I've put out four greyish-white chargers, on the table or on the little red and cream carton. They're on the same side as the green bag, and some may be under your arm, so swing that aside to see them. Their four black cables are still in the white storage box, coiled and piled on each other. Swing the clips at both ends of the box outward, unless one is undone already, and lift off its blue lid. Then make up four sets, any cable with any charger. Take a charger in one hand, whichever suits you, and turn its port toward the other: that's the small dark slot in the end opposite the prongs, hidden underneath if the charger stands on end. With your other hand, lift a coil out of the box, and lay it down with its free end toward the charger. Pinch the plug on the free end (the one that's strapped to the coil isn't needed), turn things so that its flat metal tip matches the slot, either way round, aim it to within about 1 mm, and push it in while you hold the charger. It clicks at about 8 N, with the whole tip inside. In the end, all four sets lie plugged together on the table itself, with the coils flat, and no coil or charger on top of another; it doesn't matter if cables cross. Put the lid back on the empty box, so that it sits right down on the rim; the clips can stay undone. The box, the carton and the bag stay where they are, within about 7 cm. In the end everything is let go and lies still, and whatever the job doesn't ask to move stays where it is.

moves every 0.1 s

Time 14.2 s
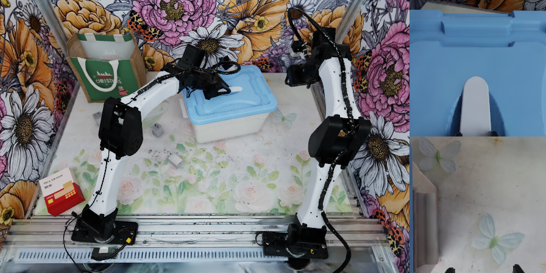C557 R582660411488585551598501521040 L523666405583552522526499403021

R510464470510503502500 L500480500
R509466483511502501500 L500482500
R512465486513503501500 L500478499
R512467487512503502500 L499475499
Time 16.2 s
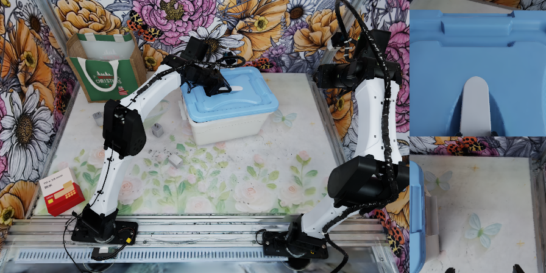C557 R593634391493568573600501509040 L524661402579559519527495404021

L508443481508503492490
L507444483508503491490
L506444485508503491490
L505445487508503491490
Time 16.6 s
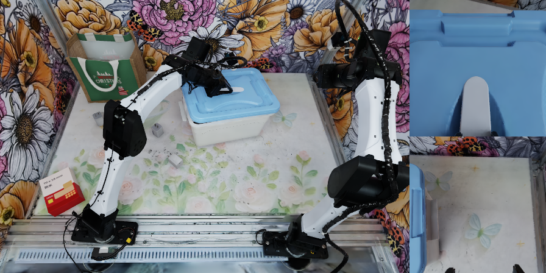C557 R593634391493568573600502509040 L524661401578559518527494404021

L505445487509503491490
L505445487509503491490
L505447489509503491490
L505450492510503491490
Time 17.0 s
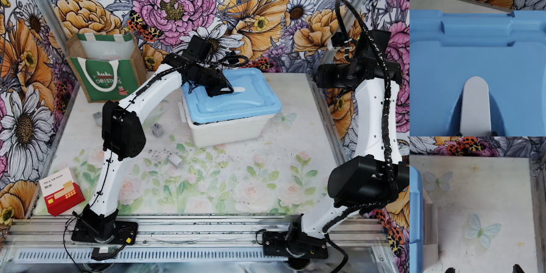C557 R593634391493568573600502509040 L525657397579559518527493404021

L503457497510502491490
L501468502508501493490
L501483506506500495490
L501498508503500498490
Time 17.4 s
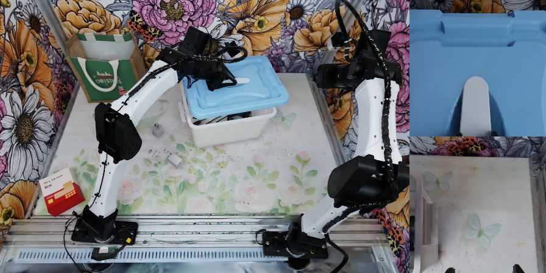C557 R593634391493568573600502509040 L526646396583552520524499403021

L500506507
L500508505
L501509504
L500509504
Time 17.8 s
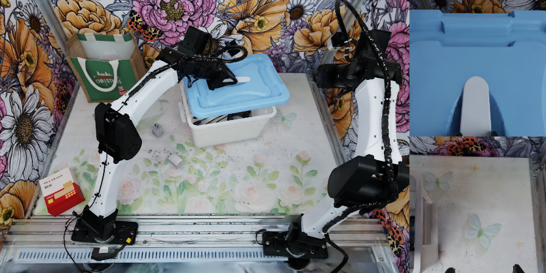C557 R593634391493568573600502509040 L526645396584551520524500403021

L500509503
L500509503
L500509503
L500509503
L500507502
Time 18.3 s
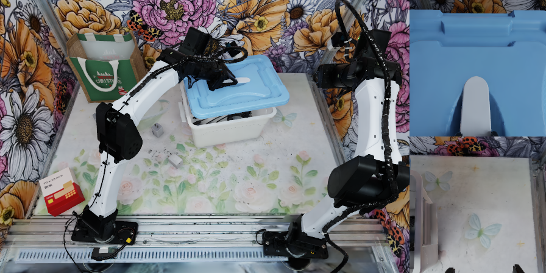C557 R593634391493568573600502509040 L526647396583551520524499403021

L500504501
hold
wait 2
L503497486
L506496471
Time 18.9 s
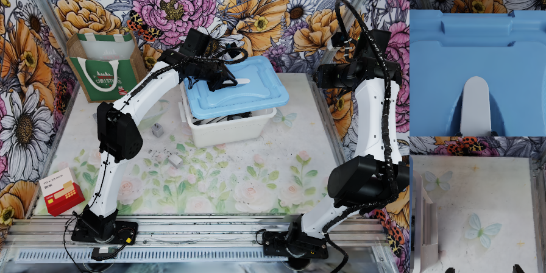C557 R593634391492568573600502509040 L526649396583552519524498403021

L508493458500501500490
L508480462
L511465461506501496490
L509464462506499495490
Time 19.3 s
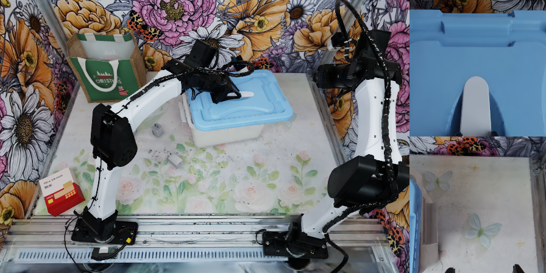C557 R593635391492568573600502509040 L530651385583554515521497402021

L507472457504498497490
L505479466503498498490
L507483466503498498490
L507487465503498498490
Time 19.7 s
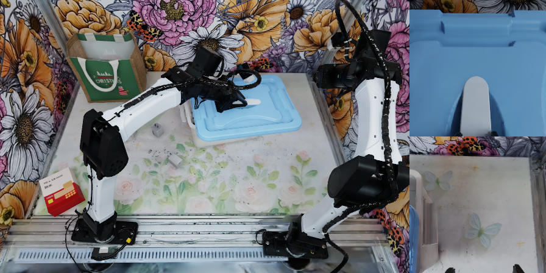C557 R593635391492568573600502509040 L533648373583553515519498402021

L507490459502497499490
L507486467502498498490
L508484467503498497490
L508486468503497496490
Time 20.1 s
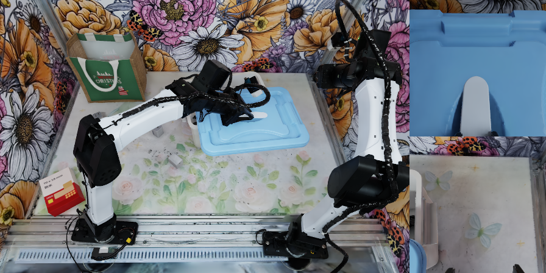C557 R593635391492568573600502509040 L537650361583554512516498401021

L507491461503497497490
L506489469502497497490
L508489468503498497490
L509489470503497496490
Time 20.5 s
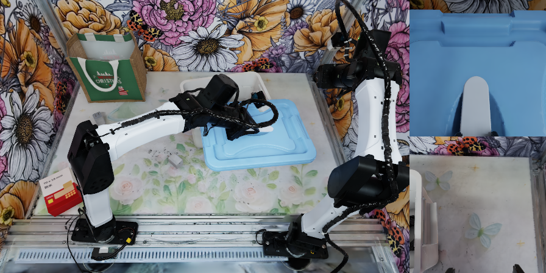C557 R593635391492568573600502509040 L541652350583554511514498401021

L509493464503497497490
L515501466503498497490
L519507472503499496490
L517508484502498496490
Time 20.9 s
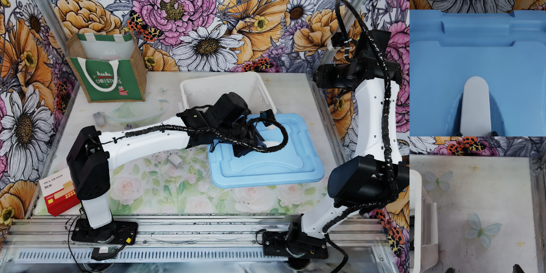C557 R593635391492568573600502509040 L546656339584554508511499401021

L518516496502497496490
L522525502502498497490
L526538503501499499490
L520533502
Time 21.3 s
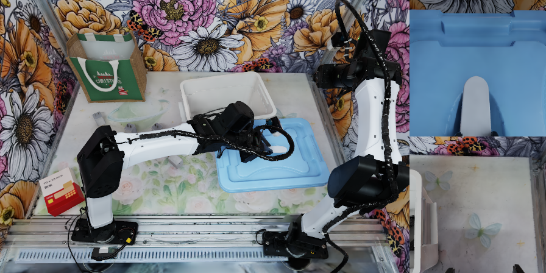C557 R593635391492568573600502509040 L552663339585553508510499401021

L520531500501500500490
L521527500
L526530500502501497490
L521525499
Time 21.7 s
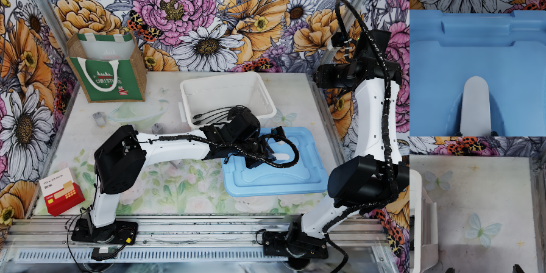C557 R593635391492568573600502509040 L558675339584554506509498400021

L523523500501501498490
L526518501502502497490
L533518502502503495490
L527511500502503495490
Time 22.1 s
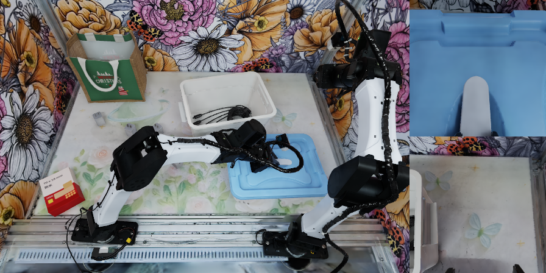C557 R593635391492568573600502509040 L564686341583555505507498400021

L528513499502503496490
L531513499502503496490
L538515502503503495490
L529511499502503496490
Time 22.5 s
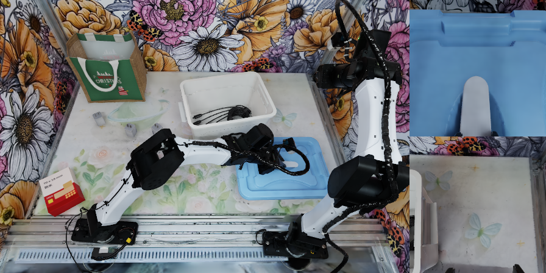C557 R593635391492568573600502509040 L573694343584554504505498400021

L526515499502503498490
L526513499501503498490
L529511500502503497490
L524514497501503499490
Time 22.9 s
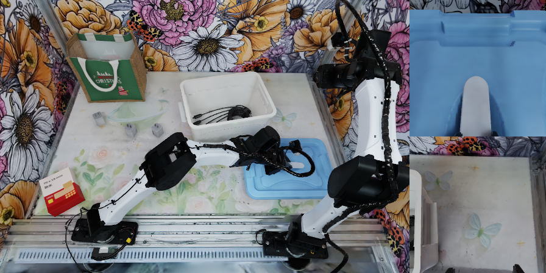C557 R593635391492568573600502509040 L581699345586552503503500400021

L517513494
L511513493
L507511492
L505510493
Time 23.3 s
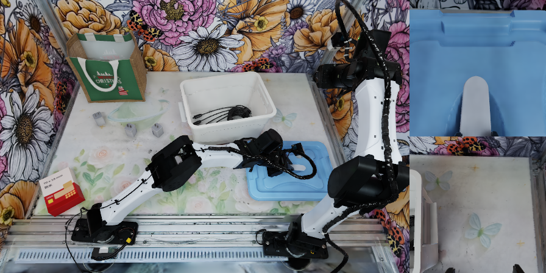C557 R593635391493568573600502509040 L583704345585553502502499400022

L505506494
L506505494
L506504494
L506504494
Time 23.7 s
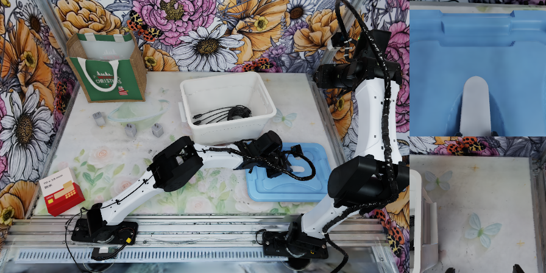C557 R593635391493568573600502509040 L583706345585553502502499400022

L506505494
L505506493
L504505493500501499516
L504504493500501500516
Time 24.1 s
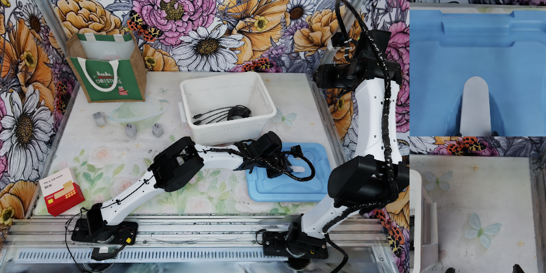C557 R593635391493568573600502509040 L584706345586552502502500400029

L503504493500501500514
L502507493
L501509493
L500509493
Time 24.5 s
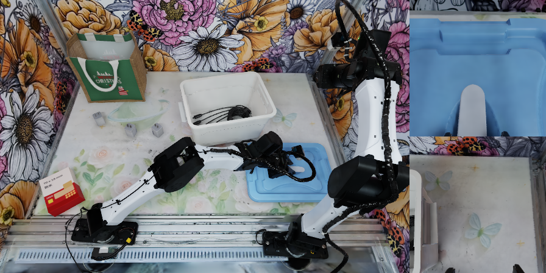C557 R593635391493568573600502509040 L585705344587550501501500400036

L499509496
L498509499
L498507501
L498506501
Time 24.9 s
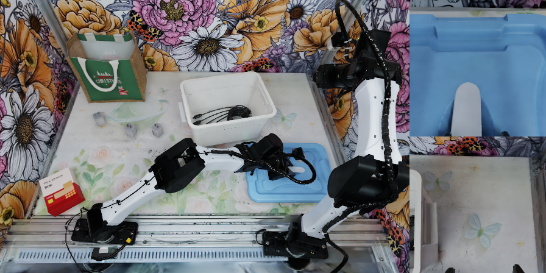C557 R593635391493568573600502509040 L585707343586551500500500400036

L498503501
L499501501
hold
L499501501
L499501501
L499501501
L499501501
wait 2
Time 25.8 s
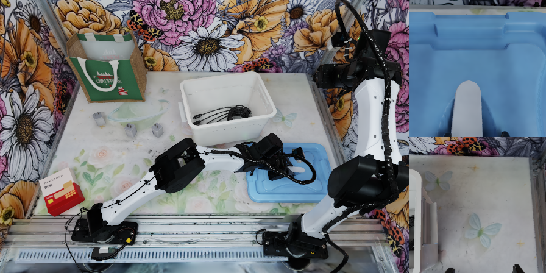C557 R593635391493568573600502509040 L585707344586551501501500400036

L497491501500500500518
L495482502500500500518
L492473502500500500509
L488465503
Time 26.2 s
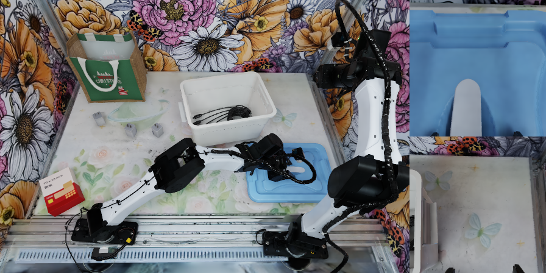C557 R593635391493568573600502509040 L584707343585553500501499400054

R486506500497498500500 L477464500502500502500
R472512501494497500500 L468464498504502502500
R460518502491495500500 L461465499507502502500
R466516502492496501500 L472468503507502500500
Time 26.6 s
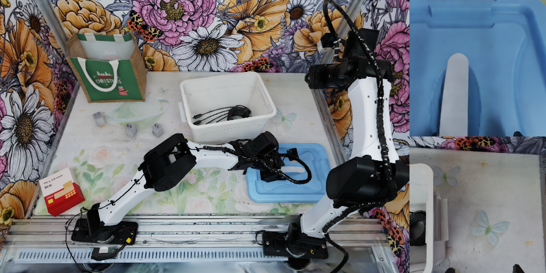C557 R585636391490571570599501513040 L574704341580559500500500400054

R469519502491497501500 L469472504508502500500
R469524503489498501500 L465476502508503501500
R463528503488498501500 L455479499509503503500
R468525503489498501500 L467475501508502501500
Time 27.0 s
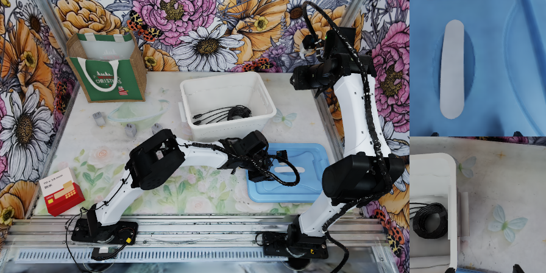C557 R574640391487576564598502518040 L563703339576565501497504400054

R469524502489498501500 L468473502509502500500
R469523502489499501500 L465475501509503501500
R463526502488498501500 L456480499509503503500
R468524501490498501500 L466480501507503501500
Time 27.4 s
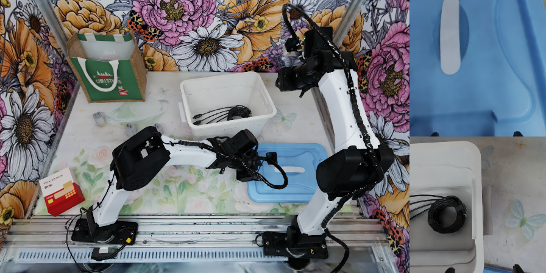C557 R563644392484580557598504522040 L552700338572569503495510401054

R468525501490498500500 L466480501508503501500
R468525501490498498500 L463482500508503502500
R463526502489497497500 L454485497508503504500
R468524501490497497500 L465483499507502502500
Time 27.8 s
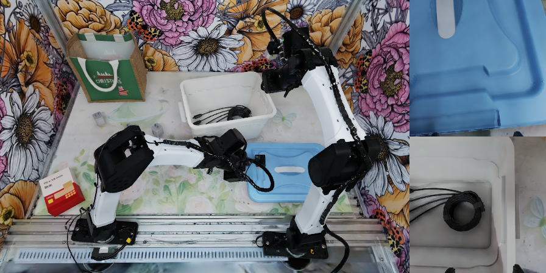C557 R552648392483584551596504526040 L540699337568573505491514401054

R469526500490498497500 L465483500508503502500
R469526499489498496500 L462485500508503503500
R463527500489498495500 L452488498508503505500
R469525499490498496500 L463488500507502503500
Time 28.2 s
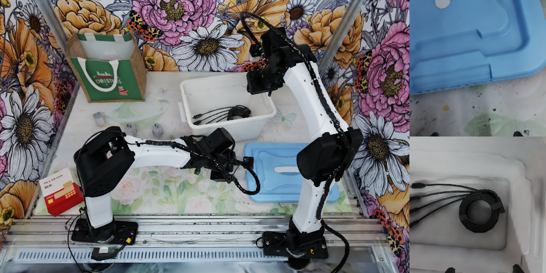C557 R541652393483587546595503531040 L529697336564576508488519403054

R470528497489498495500 L464488502506505504500
R470528497488498495500 L461489503505507506500
R465529499488498494500 L452492503505508509500
R471528496489498495500 L461492499503507507500
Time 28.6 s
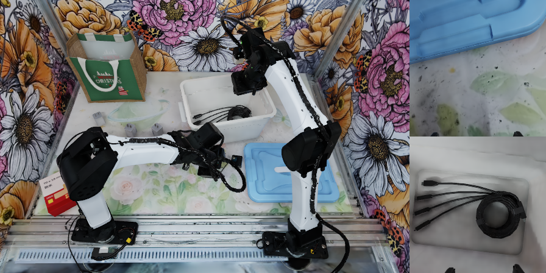C557 R530656395484590540594501534040 L518695339558581509483523404054

R484525491490499496500 L461493497503509508500
R499518491492501497500 L457494497502510509500
R504512495495502497500 L449494500502510511500
R503511497496502498500 L459493498502508507500
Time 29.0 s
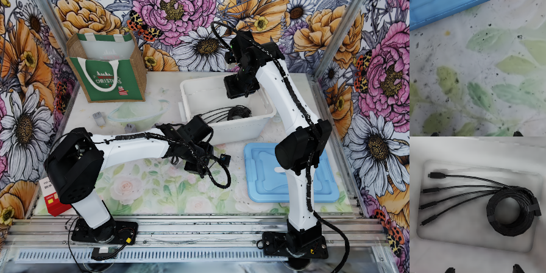C557 R527659393485592536593501536040 L506694341550586508475524406054

R503511497496502498500 L460494496501510508500
R502510498496501498500 L457496497501511509500
R501510498497500498500 L451496498501512511500
R500509499 L463493499502509507500
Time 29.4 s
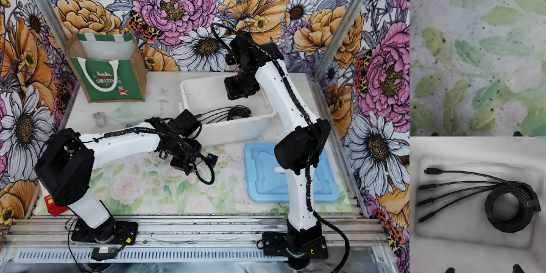C557 R528661392487593534594501535040 L494694342541591505466521408054

R500505500 L466490503501512507500
R499503500 L465489509499514508500
R499502500 L467488512498514508500
R499502501 L468492516496515509500
